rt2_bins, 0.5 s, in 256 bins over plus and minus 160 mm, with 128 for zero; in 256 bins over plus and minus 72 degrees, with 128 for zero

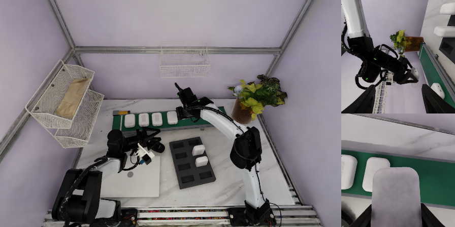R 481 -26 164, 55 12 -83, 23 -97 1, 60. L 293 113 231, 30 -95 1, 2 0 -100, 64. Camera -119 70 887, 64 -2 -77, -2 -100 1

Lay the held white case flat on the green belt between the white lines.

0 142 129 100 129 129 123 132 128 128 128 128 128 128 77
